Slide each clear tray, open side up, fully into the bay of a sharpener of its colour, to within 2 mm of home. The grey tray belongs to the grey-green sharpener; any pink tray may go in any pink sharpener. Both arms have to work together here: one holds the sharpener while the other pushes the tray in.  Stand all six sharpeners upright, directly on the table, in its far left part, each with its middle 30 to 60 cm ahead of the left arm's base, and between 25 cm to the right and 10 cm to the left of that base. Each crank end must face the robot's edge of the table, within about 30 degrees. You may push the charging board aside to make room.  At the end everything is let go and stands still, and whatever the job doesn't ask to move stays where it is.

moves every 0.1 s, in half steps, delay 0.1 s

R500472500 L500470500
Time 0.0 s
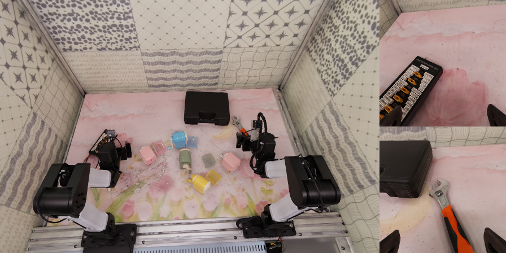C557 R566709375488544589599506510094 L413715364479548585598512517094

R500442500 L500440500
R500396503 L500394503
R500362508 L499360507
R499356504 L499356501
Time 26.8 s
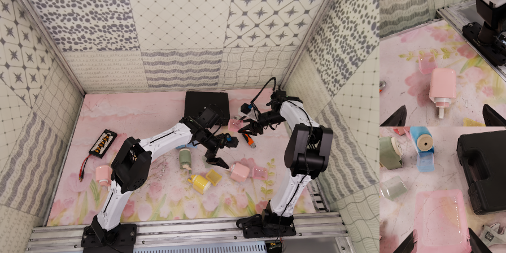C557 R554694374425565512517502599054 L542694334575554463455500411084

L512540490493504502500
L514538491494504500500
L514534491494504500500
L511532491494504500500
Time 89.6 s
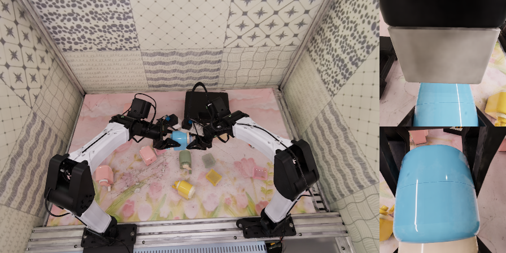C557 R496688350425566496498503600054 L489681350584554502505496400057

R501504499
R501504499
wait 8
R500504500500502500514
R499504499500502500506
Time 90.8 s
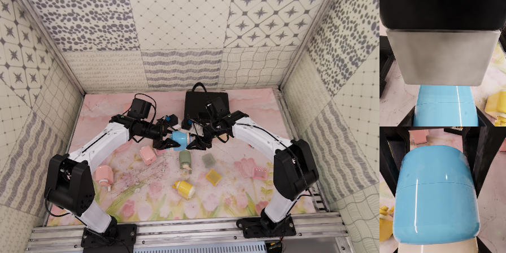C557 R496688350425566496497503600054 L489681350584554502504496400057

R503504500500500500514
R509498503503502500507
R533498506502502504506
R557500507502502507500
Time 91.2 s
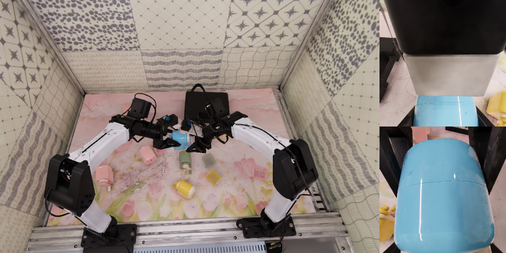C557 R496689349426567495497505600069 L489681351584554503504498400057

R569500505503502514500
R571492504506500522500
R544474500512496522480
R520462502515494519480
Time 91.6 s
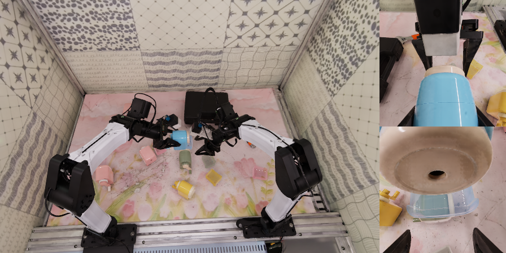C557 R506695349425565493500511599065 L489681351584554503504498400057

R497456506517494516462
R489460503516496512473
R473464502513498510485
R460466501512498508500
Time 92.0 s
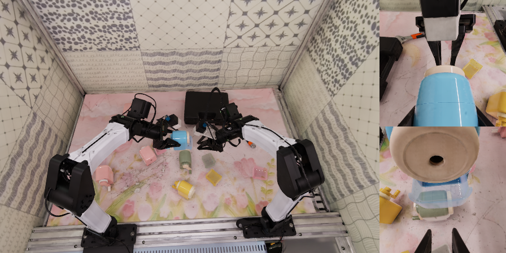C557 R507695349422562493498508600023 L489681351584554502504497400057

R448468500512500508500
R445470509510502507500
R451472514511506505500
R457476520510508504500
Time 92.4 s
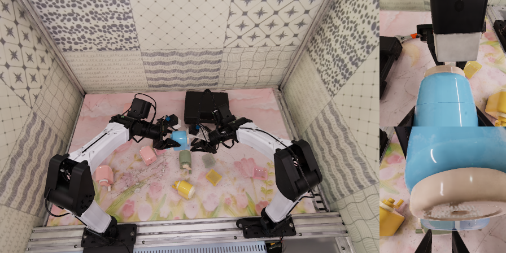C557 R499693346421561491494507600023 L489681350584554502504497400057

R465476525510508504500
R470476526510506504500
R472472523511504505500 L506498500
R474470522513502507500 L507496498
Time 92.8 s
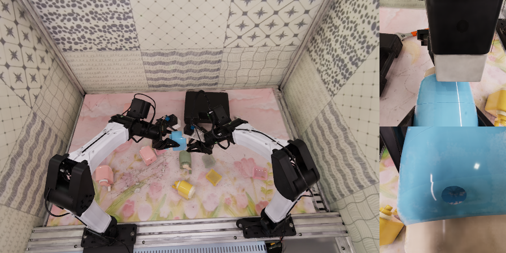C557 R496694347422562492498509600023 L488682351583555503506496400057

R496468521513500510500 L508494497
R518466522514498511500 L508494497
R540466521514498511500 L508494497
R554464518513498510500 L507496498
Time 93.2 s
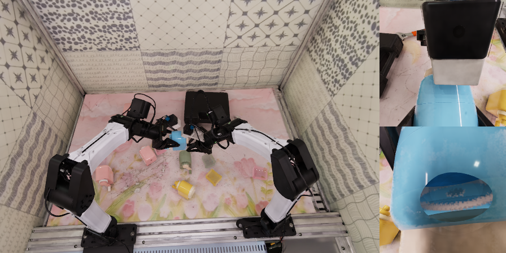C557 R497694347422563493498508600023 L489682351584555502505497400057

R558466511512498508500
R551466501509496508500 L492506506
R541466495509496508508 L490506505
R535468495507496507508 L490506505
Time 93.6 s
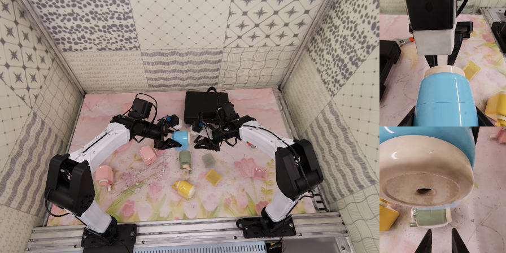C557 R505694350422562495499507600024 L491680350585553501503497400057

R530470495507496507505 L493506504
R528470496509498505500 L494506503
R525468499509498505500 L494506503
R525468499509498505500 L494506503
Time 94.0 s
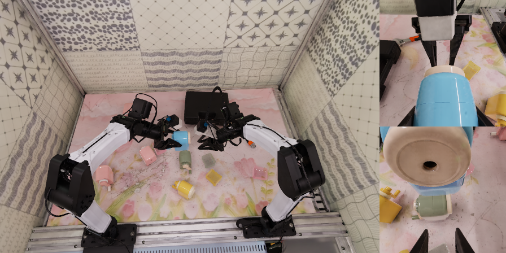C557 R508694350422562494498507600030 L491680350585553501503497400057

R525468499507498507500 L494506503
R520468499510500507500 L496504502
R513466501510500507500 L497504500
R508468500510500507500
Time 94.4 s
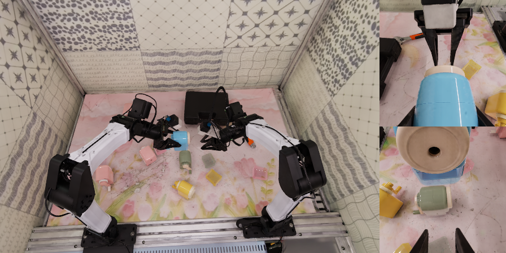C557 R511694350422562493498508600030 L490681350584554501504497400057

R508470500507500507500
R507472501507500507500
R507472501507500507500
R506474500507500504500
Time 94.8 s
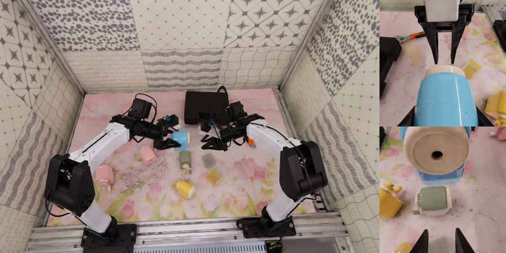C557 R512692350421561494497506600030 L490681350584554502504497400057

R503484497
R501494499
hold
hold
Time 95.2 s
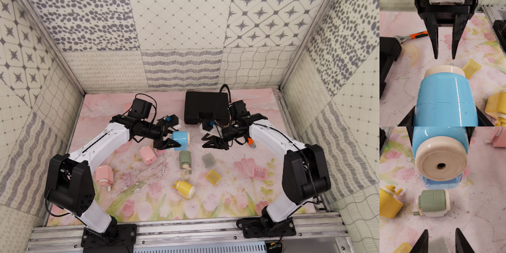C557 R512689350420560496497503600030 L490681350584554502504497400057

hold
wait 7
L486508517499488499490
L471516533499478499490
L458526554500464500490
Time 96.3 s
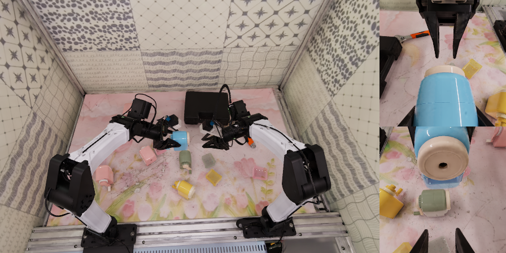C557 R512689350420560496497503600030 L490681350584554502505497400057

L451524569504454498490
L454522578507448498490
L453516585510446498490
L468496569511460497490
